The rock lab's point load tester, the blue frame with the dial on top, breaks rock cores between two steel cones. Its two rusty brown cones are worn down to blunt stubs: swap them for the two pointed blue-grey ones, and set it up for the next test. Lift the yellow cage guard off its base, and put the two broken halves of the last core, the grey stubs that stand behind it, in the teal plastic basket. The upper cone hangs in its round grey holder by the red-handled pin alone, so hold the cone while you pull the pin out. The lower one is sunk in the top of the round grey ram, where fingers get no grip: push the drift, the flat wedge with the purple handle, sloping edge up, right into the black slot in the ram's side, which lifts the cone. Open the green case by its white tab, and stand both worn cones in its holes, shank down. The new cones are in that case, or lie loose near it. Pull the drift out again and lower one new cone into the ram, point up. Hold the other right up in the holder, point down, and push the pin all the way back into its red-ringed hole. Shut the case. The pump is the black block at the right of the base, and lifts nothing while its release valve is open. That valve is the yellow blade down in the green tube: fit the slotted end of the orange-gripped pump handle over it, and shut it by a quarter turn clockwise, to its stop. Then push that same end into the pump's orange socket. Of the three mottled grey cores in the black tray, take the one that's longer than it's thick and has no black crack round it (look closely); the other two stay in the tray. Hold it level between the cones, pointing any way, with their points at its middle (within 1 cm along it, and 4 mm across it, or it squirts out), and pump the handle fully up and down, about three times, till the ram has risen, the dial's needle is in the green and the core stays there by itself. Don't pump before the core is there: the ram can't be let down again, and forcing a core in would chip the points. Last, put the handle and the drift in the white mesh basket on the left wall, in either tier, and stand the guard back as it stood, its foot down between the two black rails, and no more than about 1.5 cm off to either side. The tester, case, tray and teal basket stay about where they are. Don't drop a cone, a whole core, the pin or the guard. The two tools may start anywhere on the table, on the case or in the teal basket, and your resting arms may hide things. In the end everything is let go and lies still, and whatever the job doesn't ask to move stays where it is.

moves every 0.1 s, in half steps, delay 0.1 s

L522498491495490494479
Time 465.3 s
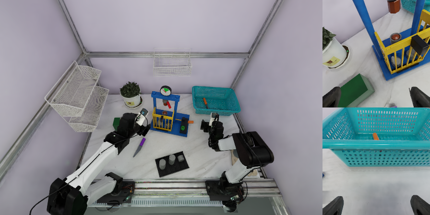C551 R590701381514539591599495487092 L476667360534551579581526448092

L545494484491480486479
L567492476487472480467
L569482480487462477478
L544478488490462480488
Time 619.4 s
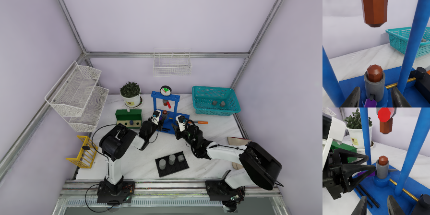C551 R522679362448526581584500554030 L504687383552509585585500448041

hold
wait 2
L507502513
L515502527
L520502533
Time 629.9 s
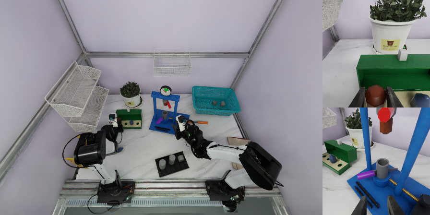C551 R522679362447526581584500554029 L426694381499521598600500501027

L493512512
L493516515
L496520515
L497520513
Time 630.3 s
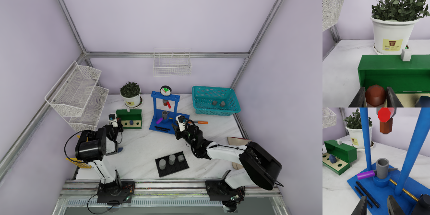C551 R522679362447526581584500554029 L426695382499519598600500501027

L499518512
L497514508
L496510505
L498510503
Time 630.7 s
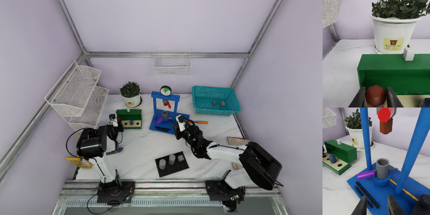C551 R522679362447526581584500554029 L425697383499519598600501501027

L498510503
L498512503
L499512502
L500508500
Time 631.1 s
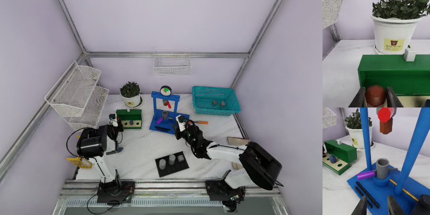C551 R522679362447526581584500554029 L425697384498519598600501502027

L500504500
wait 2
L503508500498500499490
L503514500496500499490
L503520500494502498490
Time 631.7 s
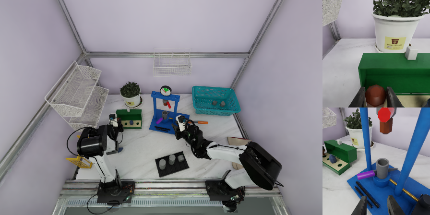C551 R522679362447526581584500554029 L425698384498519598600501502027

L503520500494502498490
L503522500494502498490
L502524497493502500490
L502520497494500498490
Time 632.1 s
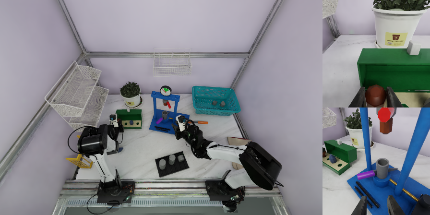C551 R522679362447526581584500554029 L425701384498522598600500502027

L502522494491500498490
L502528494491500498490
L505530494490502497490
L505530494490502497490
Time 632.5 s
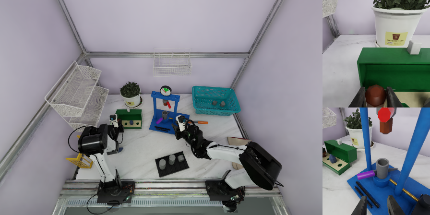C551 R522679362447526581584500554029 L425701384498522598600500502027

L503530492490502497490
L503530492490502497490
L503530492490500497490
L503530492487500497490
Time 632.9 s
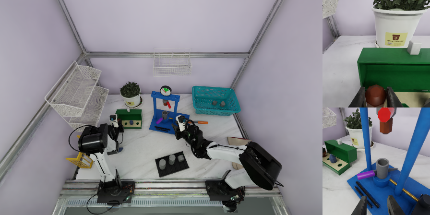C551 R522679362447526581584500554029 L425701384498521598600500502027

L503530492487500497490
L503528492487502497490
L503528492487502497490
L503528492487500497490
L502528494487500497490
L500528493487500497490
L503528492490500497490
L502528491490500497490
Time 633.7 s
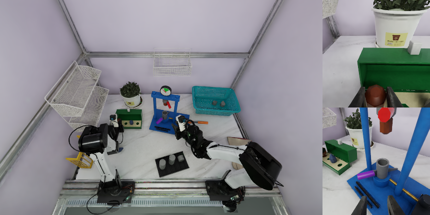C551 R522679362447526581584500554029 L425701384498521598600500502028

L502528491490500497490
L503528490487500497490
L503530490487500497490
L503528487488500499490
L503528487488500499490
L503528490490500497490
L503528490490500497490
L502528491490500497490
L500530493488500499490
L502528494490500497490
L501530496490500497490
L501530496490500497490
L501528496490500497490
L501528496488500499490
L502530494488500499490
L502530494488500499490
L502528494490500497490
L502530494488500496490
L502530494488500499490
L502530494488500499490
L502530494488500499490
L502530494488500496490
L502528494488500496490
L502530494488500496490
L500526493491500498490
L499522492491500498490
L499518492494500498490
L499514492496500499490
L499516492
L500522490494500498490
L499524492493500500490
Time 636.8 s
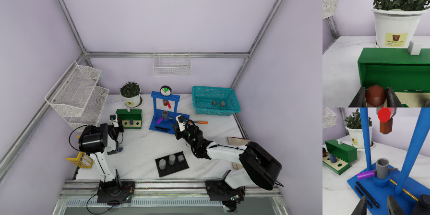C551 R522679362447526581584500554029 L425701385498520598600501502028

L499528492491500498490
L498528493491500498490
L499530494491500498490
L499528494491500498490
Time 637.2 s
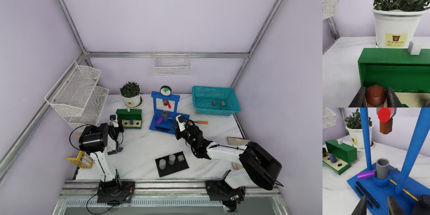C551 R522679362447526581584500554029 L425701385498519598600501502028

L499528494490500497490
L499528494490500497490
L499528494490500497490
L499528494490500497490
L499528494490500497490
L499528494490500497490
L499528494490500497490
L499528494490498497490
L499528494490500497490
L498528493490498497490
L498528493490500497490
L498528493490498497490
L498514493493500500490
L498502496496500499490
L498488496500500500490
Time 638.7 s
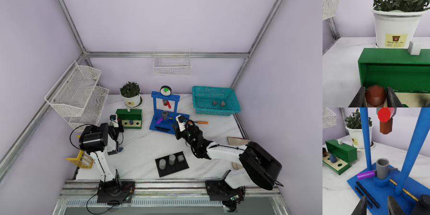C551 R522679362447526581584500554029 L425701385498519598600501502028

L497476498504498501490
L496454502513500503490
L496456502513498503490
L496456502515498504490
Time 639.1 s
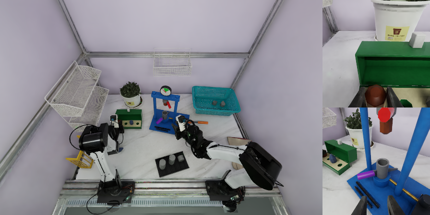C551 R522679362447526581584500554029 L425704384498524597600500502028

L498456503515500504490
L496456502515500504490
L496454502515500504490
L498456503515500504490
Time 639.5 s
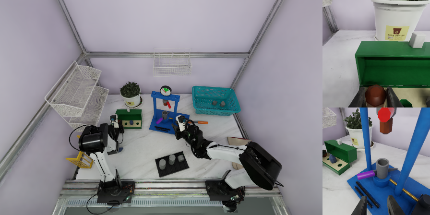C551 R522679362447526581584500554029 L425704384498525597600499502028

L499458504516500505490
L498458506518500503490
L497462508516500505490
L497462508515500504490
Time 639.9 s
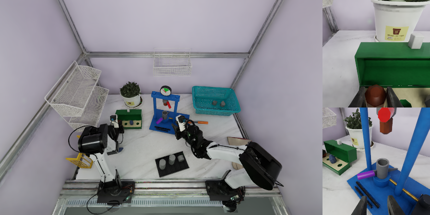C551 R522679362447526581584500554029 L425703383498525597600500502028

L498468509513500503490
L500476507510500503490
L500480507509500502490
L498484506507500500490
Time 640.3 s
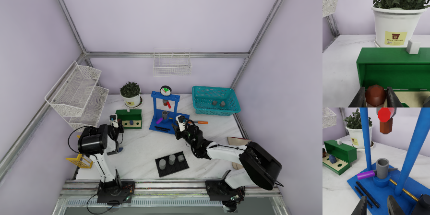C551 R522679362447526581584500554029 L425700384498521598600500502028

L498494503
hold
L500506503
L500506503
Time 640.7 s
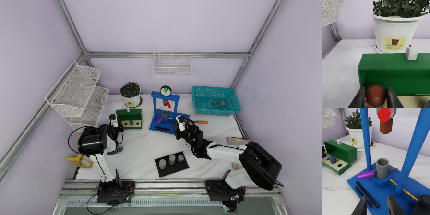C551 R522679362447526581584500554029 L425698384498518598600501502028

L500506503
L499506502
L500508500
L500508500
L501508498
L501508498
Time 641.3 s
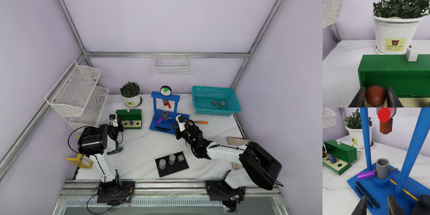C551 R522679362447526581584500554029 L425698384498517598600501502028

L501506498
L500504500
hold
hold
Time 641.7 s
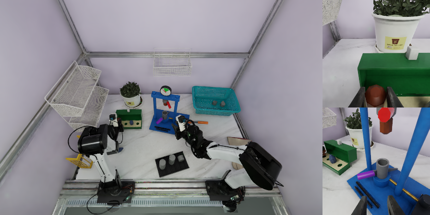C551 R522679362447526581584500554029 L425699384498518598600501502028

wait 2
L501504496
L502508494497500500490
L502510491
L503512490
L503512490
L503512490
L503512490
L503512490
L502510491
L501506496
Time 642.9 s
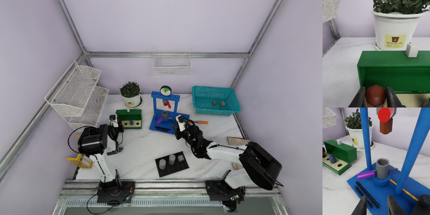C551 R522679362447526581584500554029 L425700383498520598600501502028

hold
hold
hold
hold
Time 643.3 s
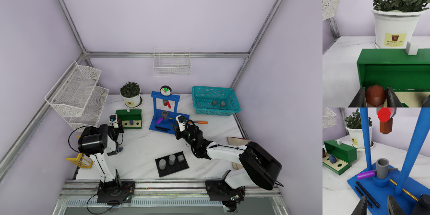C551 R522679362447526581584500554029 L425700383498520598600501502028

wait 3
L500506500496500499490
L501512498
L500518497494500498490
L500522497491500498490
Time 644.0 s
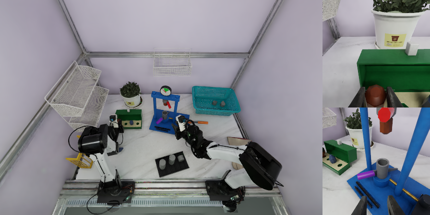C551 R522679362447526581584500554029 L425700383498520598600501502028

L500522497493500500490
L500520500494500498490
L500518500494500498490
L500516500494500498490
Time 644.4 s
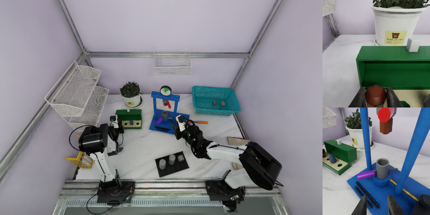C551 R522679362447526581584500554029 L425702383498521598600500502028

L500512500494500498490
L500512500
L500512500
L500512500
L500512500
L500512500
L500510500
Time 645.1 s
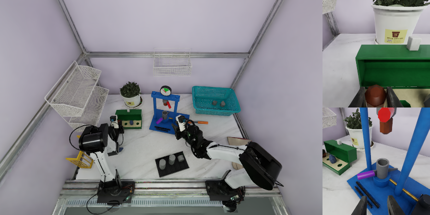C551 R522679362447526581584500554029 L425703383498522598600500502028

L501508498
L501504498
hold
hold
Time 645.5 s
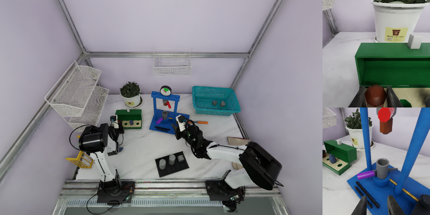C551 R522679362447526581584500554029 L425704383498523597600500502028

L501502498499500502514
L501502498500500500510
L498502499500500500507
L498500499
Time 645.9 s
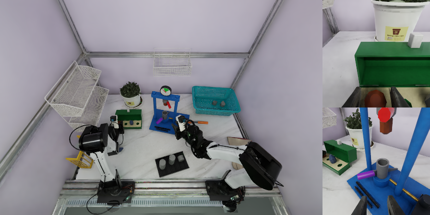C551 R522679362447526581584500554029 L425704383498524597600500502038

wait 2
L500472493506500502500
L499446484512500504500
L499442474512500504500
L499444472510500503500
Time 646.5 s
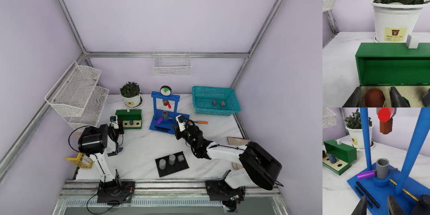C551 R522679362447526581584500554029 L425701381498522598600500502038

L504460458502504504500
L514470445495510504500
L540470445488520506500
L564474453483528509500
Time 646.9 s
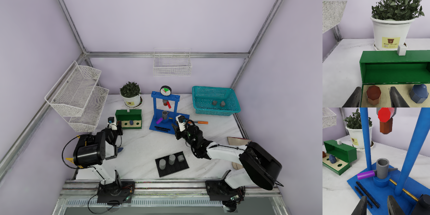C551 R522679362447526581584500554029 L427693375500519598600501500038

L563494467480528507500
L575514472472530507500
L583528473467530507500
L585516477471530508500
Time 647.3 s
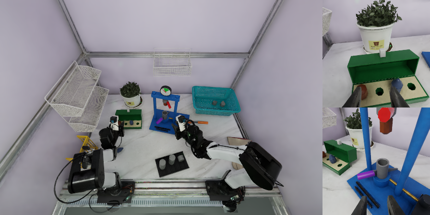C551 R522679362447526581584500554029 L436688370511524596599504488038

L587498486478528509500
L584494492480526510500
L586496493480526510500
L581506496477522510500
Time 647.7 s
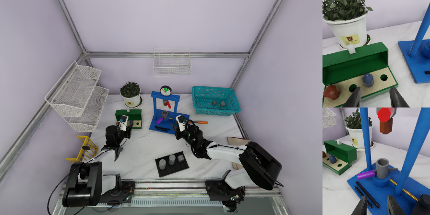C551 R522679362447526581584500554029 L451688367527534590595505469038

L576518500474520511500
L575526504471520511500
L577526508473520512500
L578518510479520511500
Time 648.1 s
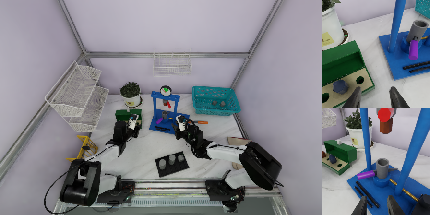C551 R522679362447526581584500554029 L466690367538546580590503456038

L583508510483522512500
L554502509488514509500
L553502513490516510500
L552506515488516509500
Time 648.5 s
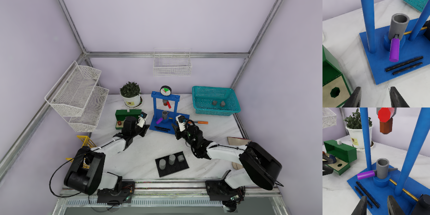C551 R522679362447526581584500554029 L478692368545555571584501446038

L561506516488520509500
L553504513492518507500
L543504510494516505500
L536506510495514504500
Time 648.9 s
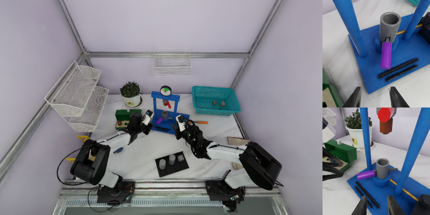C551 R522679362447526581584500554029 L485694371547560565580501440038

L533506510495512504500
L528502509498512503500
L527500508499510502500
L526498509499510502500
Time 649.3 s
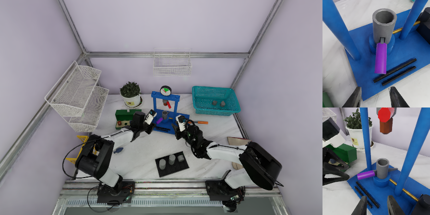C551 R522679362447526581584500554029 L489697372549563560577500437038

L526498509500510500500
L527498511500510500500
L522496507500508500500
L518492506502508501500
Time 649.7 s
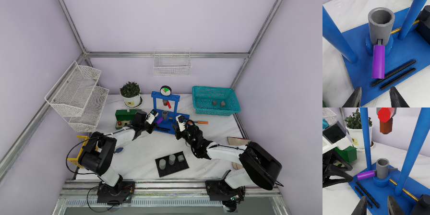C551 R522679362447526581584500554029 L491699373550564558576500434038

L514488505503506500500
L512488504503506500500
L510490503
L510490503
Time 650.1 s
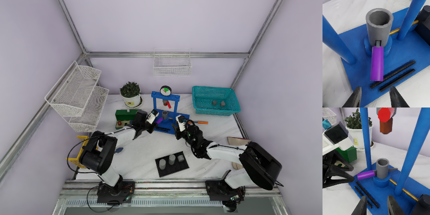C551 R522679362447526581584500554029 L492698374551564557575500434038

L510492503
L507496500
hold
hold
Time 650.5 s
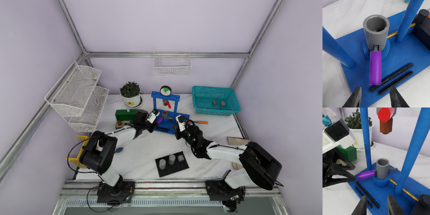C551 R522679362447526581584500554029 L493697374552564557573500432038

hold
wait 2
L507508510
L514516518
L519520522
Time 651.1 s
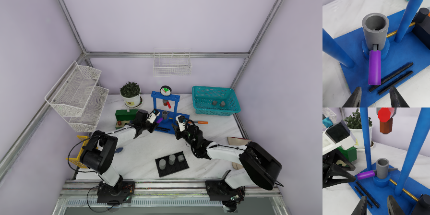C551 R522679362447526581584500554029 L494698374552565556573500432038

L514508518
L511498521505498496500
L510492523507496498500
L512496524507496498500
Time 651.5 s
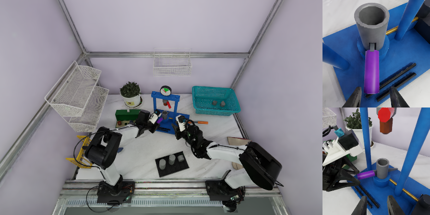C551 R522679362447526581584500554029 L496702376552566554572499431038

L511500521507496498500
L509502522504496498500
L506500525506496499500
L505496524507494498500
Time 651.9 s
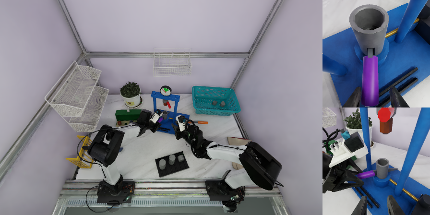C551 R522679362447526581584500554029 L498704377553566553572499430038

L502492517507494498500
L500492513506494499500
L499492512504494498500
L497492510504494498500
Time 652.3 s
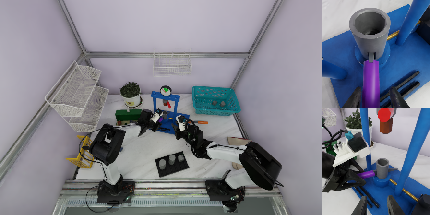C551 R522679362447526581584500554029 L499704379553566554572500430038

L496494512504494498500
L497494510504496498500
L497496508
L496498505
hold
